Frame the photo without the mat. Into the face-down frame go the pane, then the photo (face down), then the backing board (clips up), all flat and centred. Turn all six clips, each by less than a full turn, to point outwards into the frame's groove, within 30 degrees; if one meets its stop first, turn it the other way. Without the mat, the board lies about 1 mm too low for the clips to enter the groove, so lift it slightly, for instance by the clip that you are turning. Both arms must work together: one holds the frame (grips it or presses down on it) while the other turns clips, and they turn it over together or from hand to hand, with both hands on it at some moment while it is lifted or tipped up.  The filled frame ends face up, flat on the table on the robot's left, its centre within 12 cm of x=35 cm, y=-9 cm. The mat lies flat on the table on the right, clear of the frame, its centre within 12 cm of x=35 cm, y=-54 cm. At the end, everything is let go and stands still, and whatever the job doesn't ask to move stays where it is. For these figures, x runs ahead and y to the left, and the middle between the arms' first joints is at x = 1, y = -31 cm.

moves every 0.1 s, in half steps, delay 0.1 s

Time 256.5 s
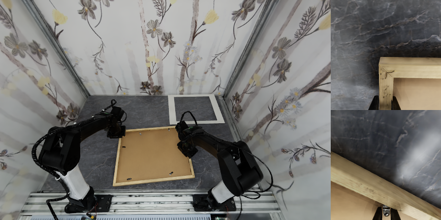C550 R533696325502600499564498423007 L430696353498599513600500510013

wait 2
R499506502500494500494
R497512501500488500494
R497518501500482500494
R498520499498482499494
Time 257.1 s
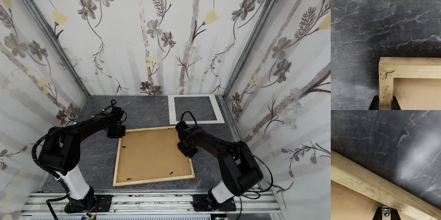C550 R533696325502600499565498424007 L430696353498599513599500510013

R498520499498486499494
R498520499498490499494
R498516499498492499494
R498512499498494499494
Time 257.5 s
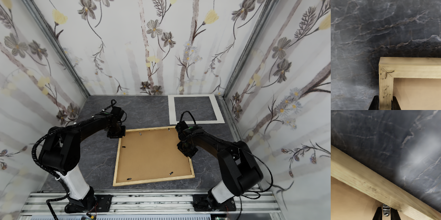C550 R533696325502600499569498428007 L430696353498599513599500510013

R498510499
R498506499
R498506499
R498506499
R498506499
R498506499
R498506499
R498506499
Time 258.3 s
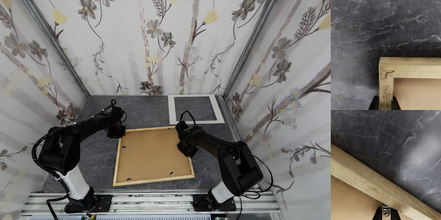C550 R533696325502600499570498429007 L430696353498599513599500510013

R500506500
R500504500
hold
hold
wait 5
